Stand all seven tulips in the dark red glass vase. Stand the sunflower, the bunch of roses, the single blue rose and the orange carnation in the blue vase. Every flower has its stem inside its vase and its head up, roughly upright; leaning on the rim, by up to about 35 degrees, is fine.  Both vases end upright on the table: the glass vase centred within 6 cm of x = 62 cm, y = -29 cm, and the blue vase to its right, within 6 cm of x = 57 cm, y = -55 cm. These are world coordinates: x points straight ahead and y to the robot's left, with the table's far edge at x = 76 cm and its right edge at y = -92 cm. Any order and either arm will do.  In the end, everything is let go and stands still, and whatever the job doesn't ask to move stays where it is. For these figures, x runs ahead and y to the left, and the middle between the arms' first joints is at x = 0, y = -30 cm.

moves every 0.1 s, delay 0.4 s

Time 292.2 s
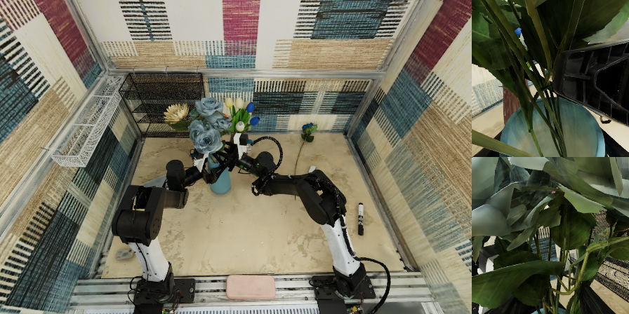C551 R481655389411466531528514595057 L485673388582501558558498418077

R512478496504500503500
R515478495504500503500
R524478492504500503500
R531477490504500504500
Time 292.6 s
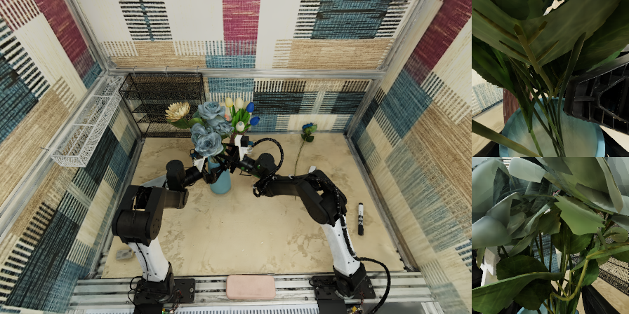C551 R482658389411468532528515595061 L485673388582501558558498418077

R541478488504500503500
R547480485503500503500
R551482485500502501500
R554482487498503500500
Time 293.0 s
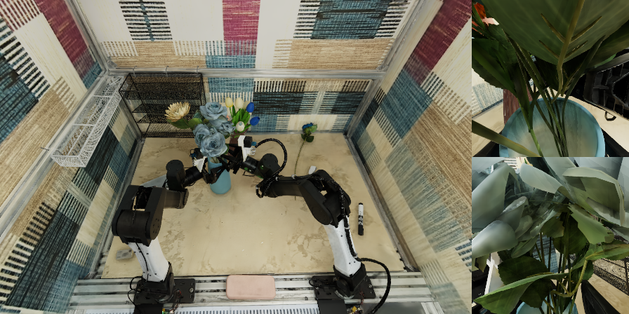C551 R486657388411468532529515595061 L485673388582501558558498418077

R552483492493507497500
R550486498489509494500
R545494506482513491496
R542503514476517488500
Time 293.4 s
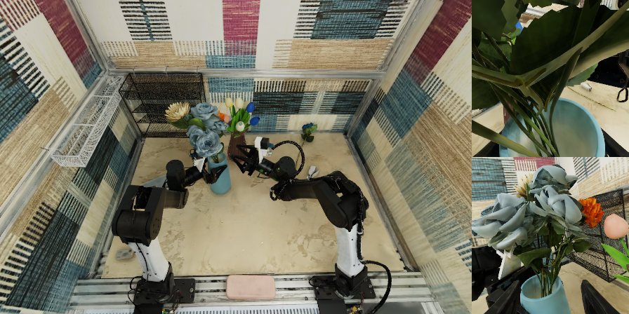C551 R502656385412469536533516593061 L485673388582501558558498418077

R541514520470521485494
R541523524467523482500
R543527526465525480494
R545525527465526480500
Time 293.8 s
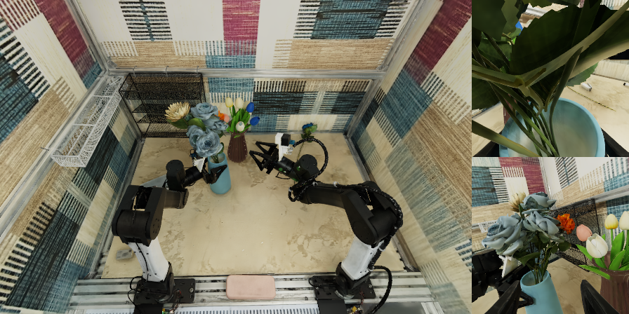C551 R518649384416475548543522588059 L485673388582501558558498418077

R547526525466526480495
R549530522466526480500
R551538521466527479500
R552544521466527479500
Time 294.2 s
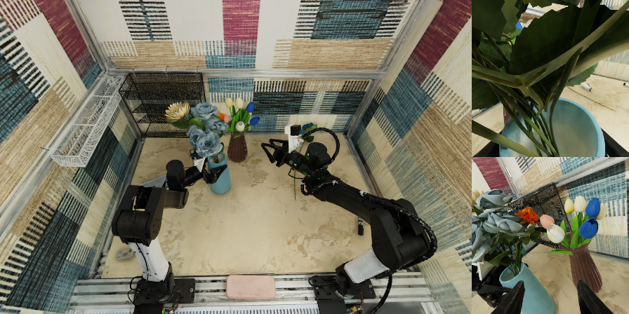C551 R530649391427502568564536568052 L485673388582501558558498418077

R552558523465528479500
R554565523465528479500
R555567522466529480500
R555563521468529481500
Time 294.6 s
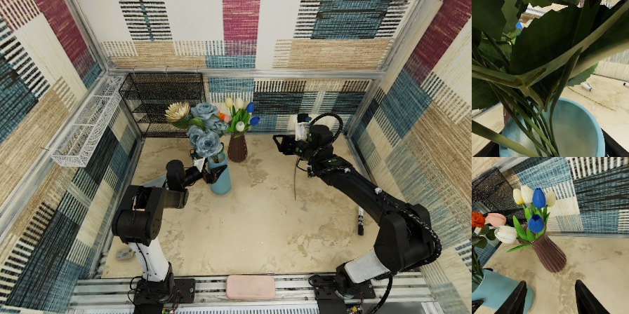C551 R543652400449532580584539538049 L485673388582501558558498418077

R551560519471527483500
R547559517472525484500
R540555512474521487500
R534551509476517489500
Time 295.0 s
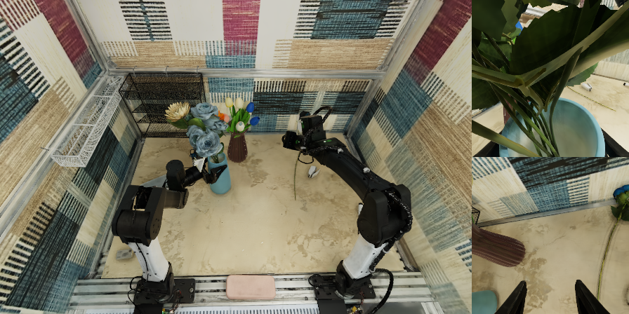C551 R557668411479564574596528503049 L485673388582501558558498418077

R526544502480513492500
R519537499483509494500
R513528495486506497500
R508521495489504498500
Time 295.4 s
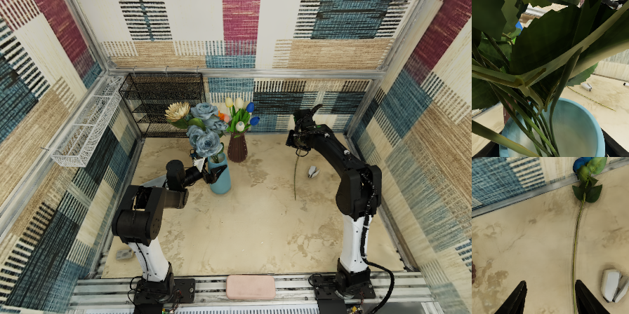C551 R568685421504581559596512476049 L485673388582501558558498418077

R507513493492503499500
R505509493494502499500
R504507493495502499500
R504506495496502499500
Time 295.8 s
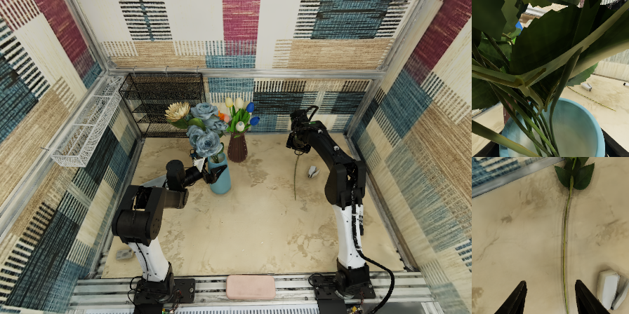C551 R572695424512588547595504468049 L485673388582501558558498418077

R504505496497501499500
R504505496497501499500
R504505497497501499500
R503504498
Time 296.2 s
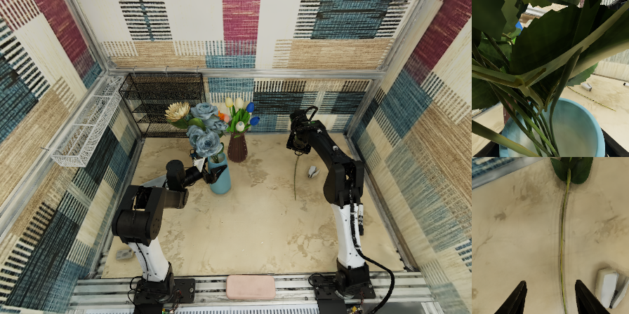C551 R573697423513589544594503467049 L485673388582501558558498418077

R502503498
R501501498
hold
hold
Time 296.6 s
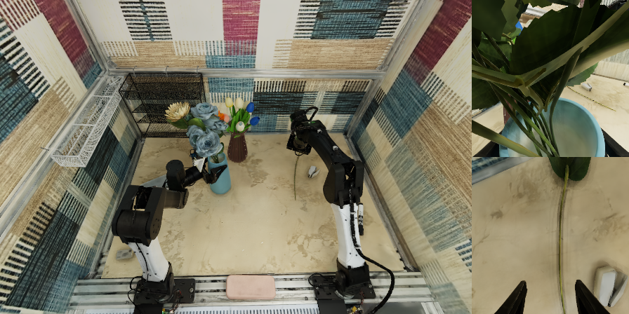C551 R573697422514590542594502466049 L485673388582501558558498418077

R502501502500500500495
R503504505501500500495
R508508512501500501489
R511513519502500502491
R514519526502500502486
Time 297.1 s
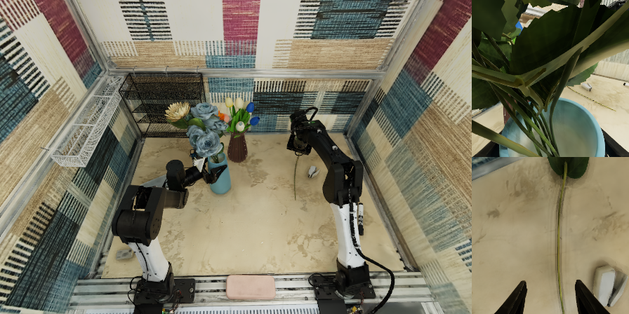C551 R574698422514590541594501466048 L485673388582501558558498418077

R514522528502499503490
R509524524501497503491
R504526517499496503495
R499526508497496502500
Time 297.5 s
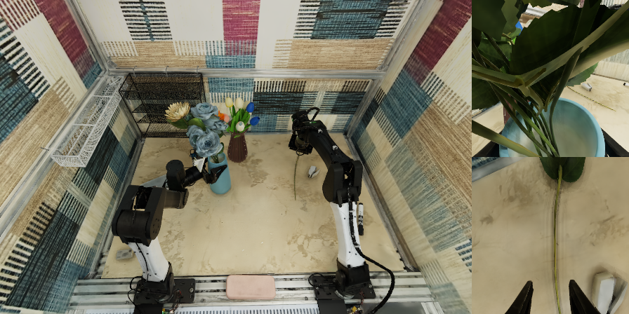C551 R577701425515590541593501463035 L485673388582501558558498418077

R495526504496496502500
R494522499496496502500
R494519499496496502500
R495513499497496502500
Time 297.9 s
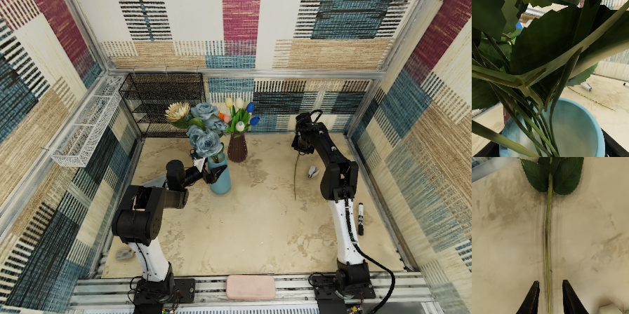C551 R582709431515590540592502461024 L485673388582501558558498418077

R495513499497497501500
R496510499498497501500
R496506500499497501500
R496503501500497501500
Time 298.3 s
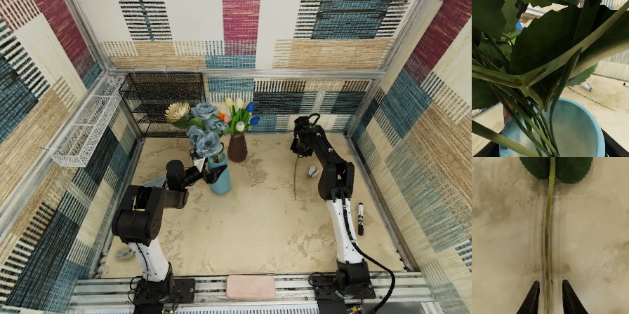C551 R582716431514592537592501462024 L485673388582501558558498418077

R496503501500497501500
R496503501500497501500
R496503501500497501500
R496503501500497501500
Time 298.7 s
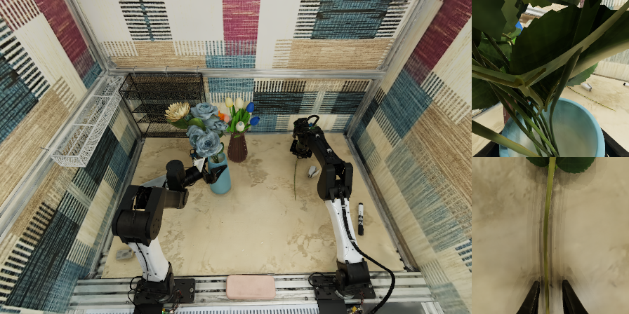C551 R582718431514592535592500462024 L485673388582501558558498418077

R496503501500497502500
R496503500
R497503499
R498502497
R498502496
R499502496498500501477
R499502496498500501477
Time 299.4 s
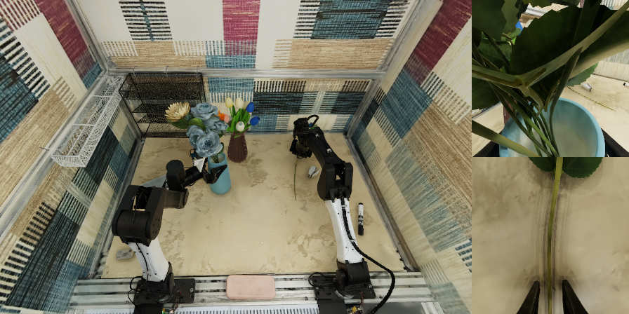C551 R582718432513592537593501464023 L485673388582501558558498418077

R499503496498500500492
R500502496
R500502496
R500502496
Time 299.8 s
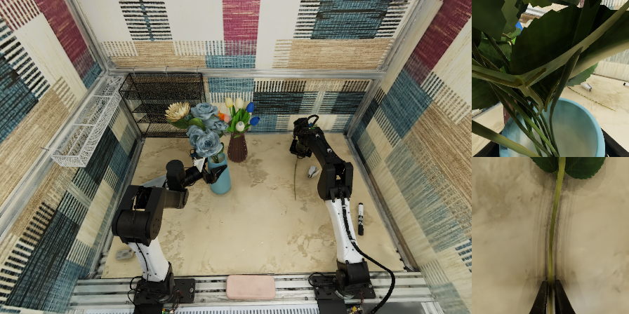C551 R582718432513592537593502464006 L485673388582501558558498418077

R500502496
R500502497
R500502498
R500502498
R501501498
R501501498
R501501498
R501501498
R501502498
R500501499
R500502498
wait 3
R499501500
R499499499
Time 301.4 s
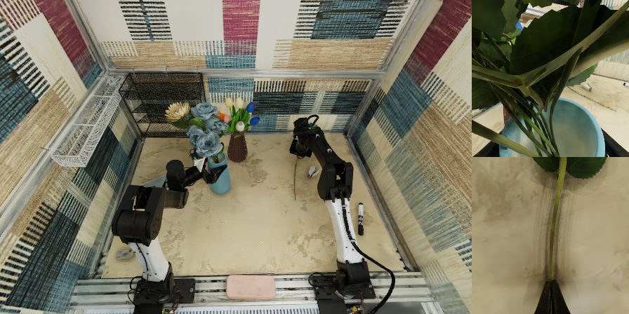C551 R581718432512592537593502464003 L485673388582501558558498418077

R499496499501500500499
R499492498
R498486497503500501499
R498480497504500501499
R497473497505500501499
R496468499506500501499
R496466501507501501499
R495466503508501501499
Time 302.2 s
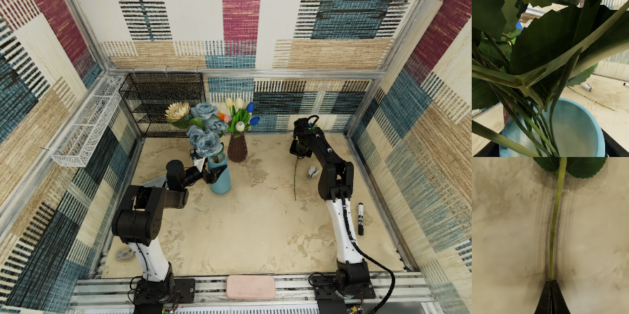C551 R582718431512592537593502464003 L485673388582501558558498418077

R495468506508501501499
R496469509509501501499
R496470510509501501499
R497470511509501501499
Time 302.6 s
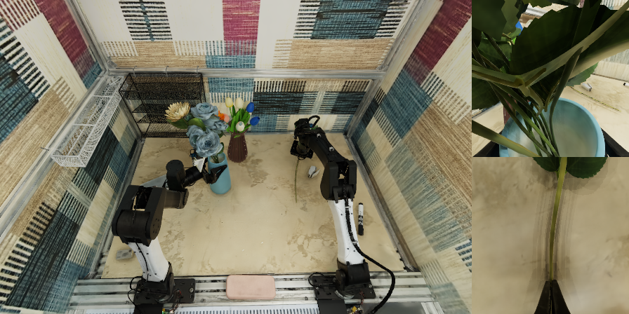C551 R582716428512593536593501465003 L485673388582501558558498418077

R497470510509501501499
R497470511509501501499
R497472511509500501499
R498475513509500501499
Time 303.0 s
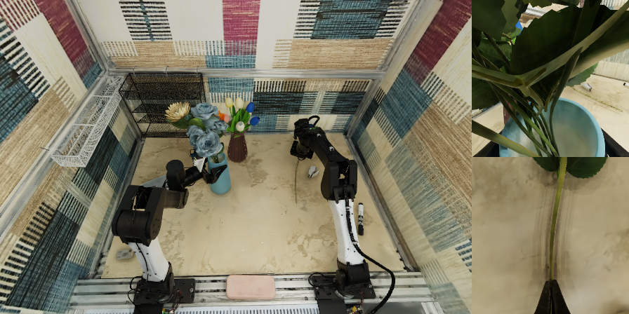C551 R581716427512593535593501464003 L485673388582501558558498418077

R499481513508500501499
R499489511506500500499
R500497508504500500499
R500499506
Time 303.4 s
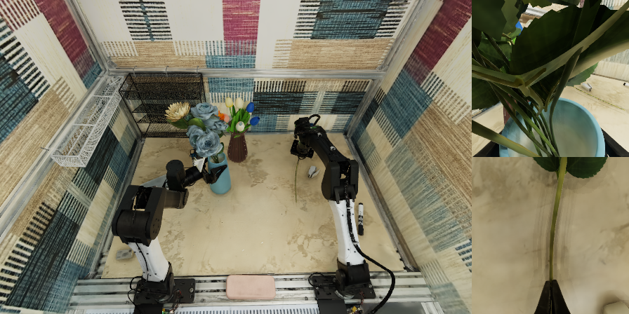C551 R581713427512593536593502464003 L485673388582501558558498418077

R500500504
R501501502
hold
hold
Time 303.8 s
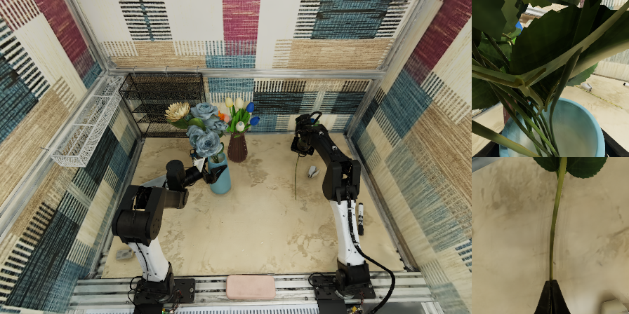C551 R580709429512591541593504464003 L485673388582501558558498418077

hold
hold
hold
hold
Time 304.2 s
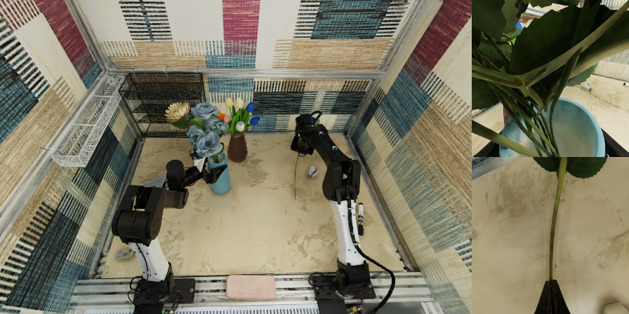C551 R580708430511590542593505464003 L485673388582501558558498418077

R501497499501500499499
R500493498502500499499
R499484496506500498499
R499474493509500497499
R497457493514500496499
R496445497519500495499
R496436495524501494499
R496433491527501493499
R496431485531501492499
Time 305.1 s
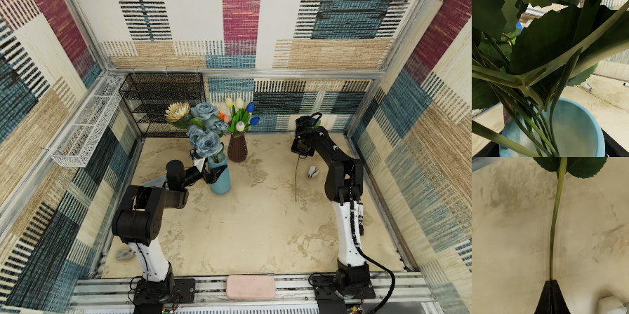C551 R581707427514589544593503464003 L485673388582501558558498418077

R495428482534501492499
R493426476537501491499
R492423473540501491499
R491420469540501491499
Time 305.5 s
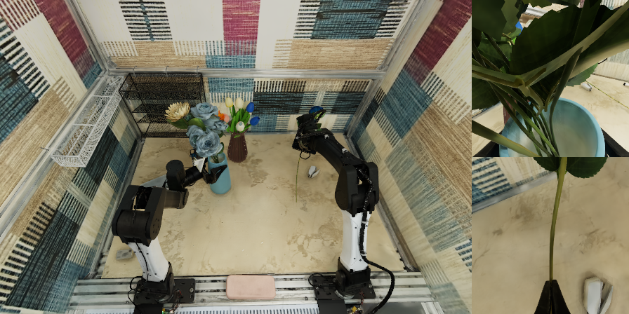C551 R579690421518578560594505465003 L485673388582501558558498418077

R491417468540500492499
R492413471537498494499
R492412472534497496499
R492410477528494497499
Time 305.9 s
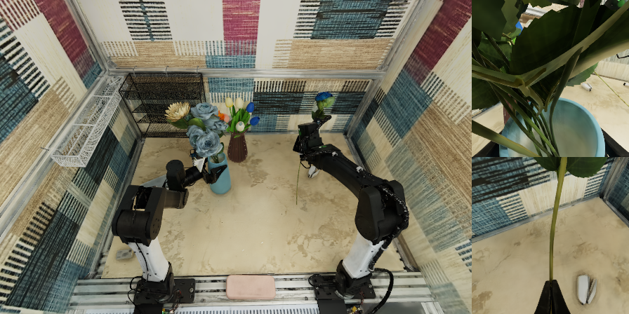C551 R575671409523553582595508469003 L485673388582501558558498418077

R490412479524491498499
R489414484518487498499
R485411488516484499499
R477414489515480500499
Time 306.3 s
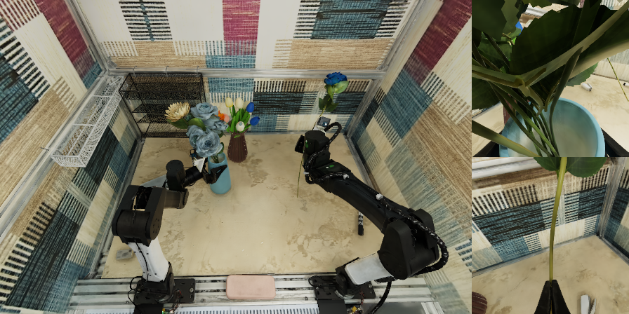C551 R572646399521520596596513476003 L485673388582501558558498418077

R472424487512477499499
R462443486510473499499
R454455485509471499499
R443468483510467500499
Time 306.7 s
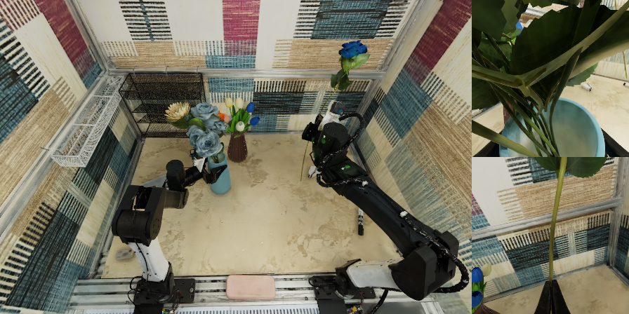C551 R570617393512499599598519488003 L485673388582501558558498418077

R434473480511464502499
R428477478513462505499
R427476476515461507499
R429481479515463508499
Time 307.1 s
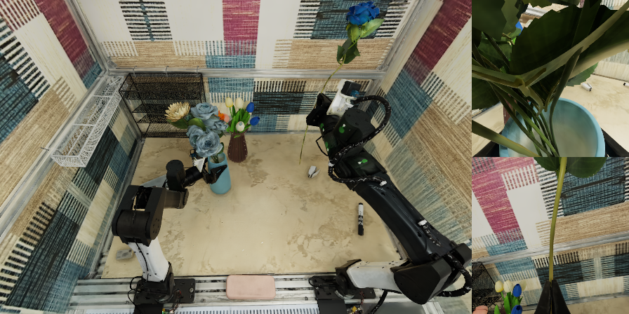C551 R562597389491485598597522512003 L485673388582501558558498418077

R430489484513466508499
R435499489511471507499
R440504492509474506499
R448507495508479505499
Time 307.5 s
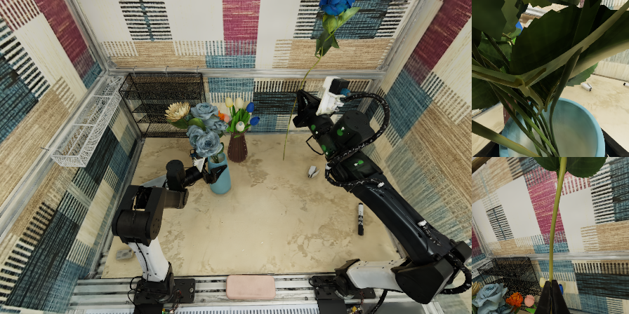C551 R543589383461473588586522545003 L485673388582501558558498418077

R453509497507483505499
R459509498506486504499
R463508499505488504499
R470505499504491504499
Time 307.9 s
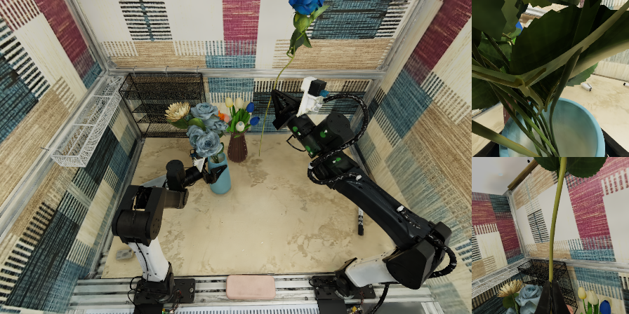C551 R525588381442462572570522568003 L485673388582501558558498418077

R475502499504492504499
R481499497504493504499
R486498498504494503499
R490498498503495502499
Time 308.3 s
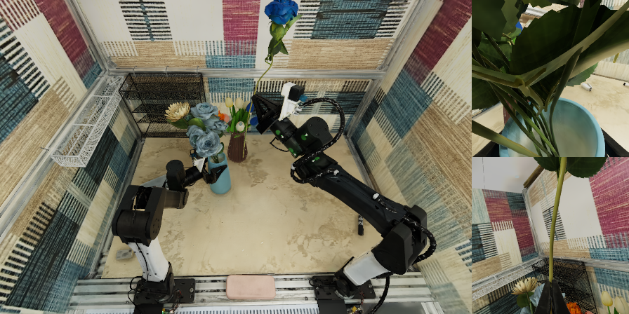C551 R513593382435459564561522576003 L485673388582501558558498418077

R491499498503496501499
R492500498502496501499
R492502498502496500499
R492503499501497500499
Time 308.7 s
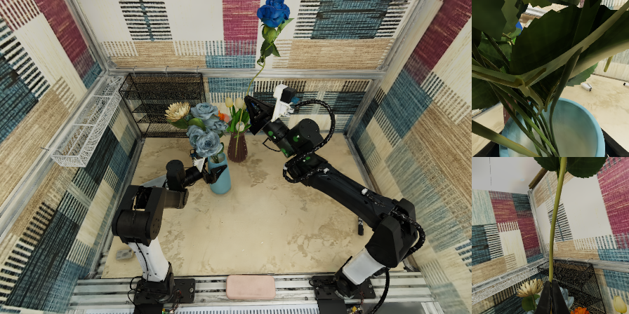C551 R508594382434456560557522579003 L485673388582501558558498418077

R492503500501497499499
R493504500
R495502500
R498500499
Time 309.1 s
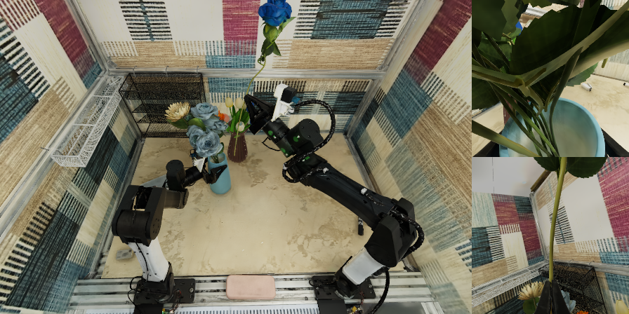C551 R508593381434454559556521580003 L485673388582501558558498418077

hold
hold
hold
hold
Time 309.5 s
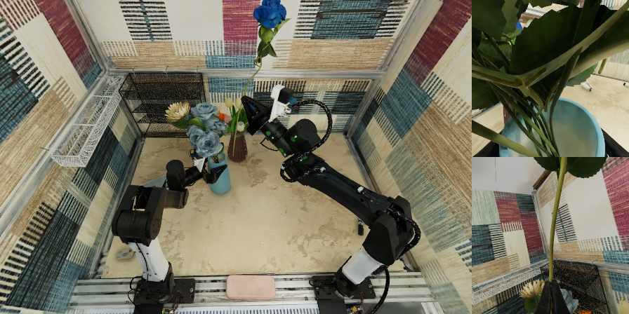C551 R506594382432454558555521581003 L485673388582501558558498418077

hold
R498500502
R496501503499501501499
R491503507498502502499
R486506511497502502499
R484509515496503502499
R485510517496504502499
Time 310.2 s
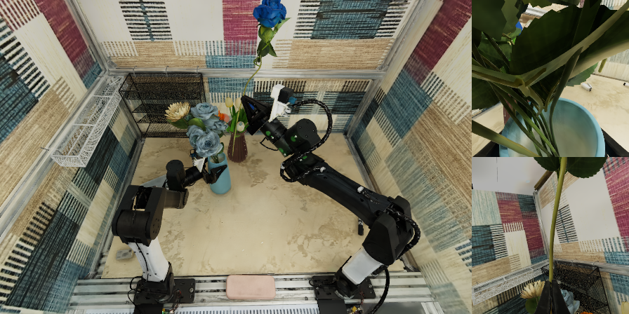C551 R506593381432454557554520582003 L485673388582501558558498418077

R488511516497504501499
R491511514498503501499
R494513512499503501499
R496514509
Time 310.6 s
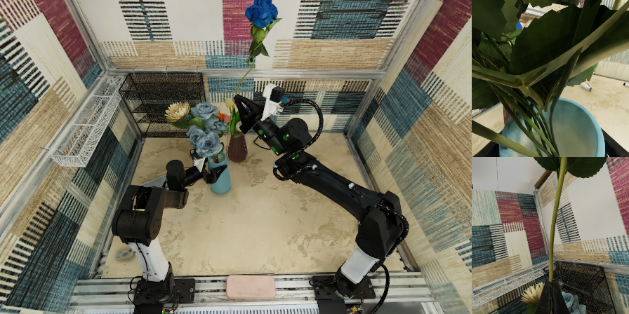C551 R500595383432454557554522581003 L485673388582501558558498418077

R498517507
R499521505
R500528505
R499535505
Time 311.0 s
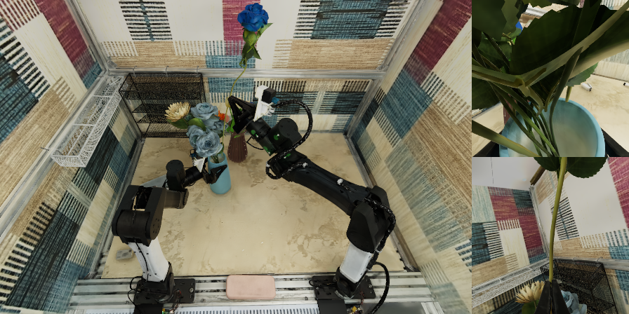C551 R496598387433455559555524580003 L485673388582501558558498418077

R499541505499502500499
R500541503500502500499
R502542501501501501499
R503541499502501502499
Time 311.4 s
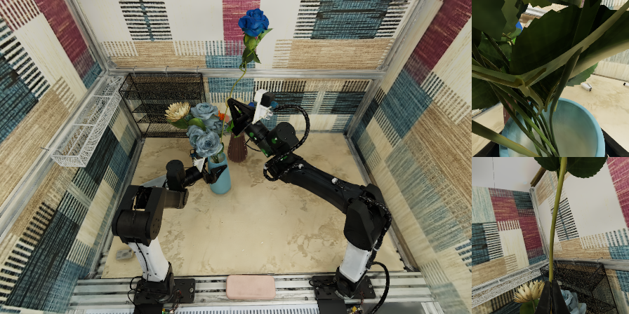C551 R496602387434452558555523580003 L485673388582501558558498418077

R503540499503501502499
R502539499503501502499
R500540499503501501499
R499540499
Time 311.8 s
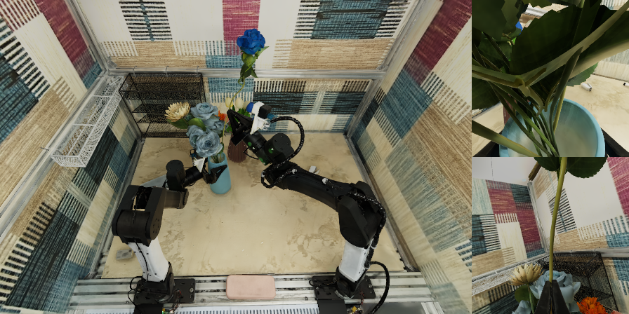C551 R495613388434452558555523580003 L485673388582501558558498418077

R497540499502502499499
R496540499501502498499
R496538499501502497499
R497537500501502496499
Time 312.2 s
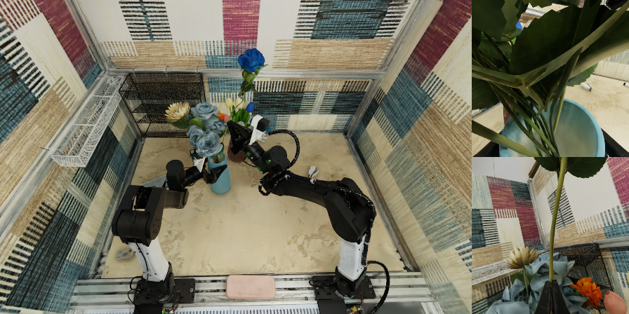C551 R495624388435450557554523581003 L485673388582501558558498418077

R497537501500502496499
R496537501500503496499
R496535500500502496499
R497533500500502495499
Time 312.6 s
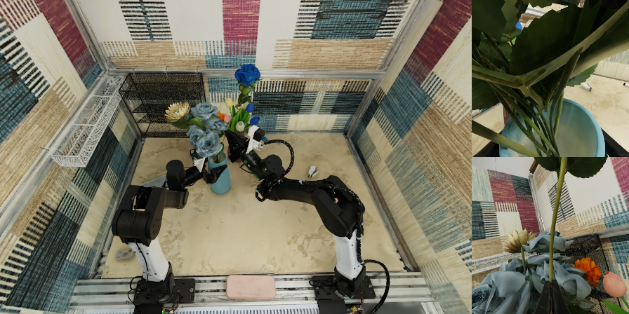C551 R493634388435449556554521582003 L485673388582501558558498418077

R499527500499503496499
R500523500499502496499
R501518500499502497499
R502517500499502497499
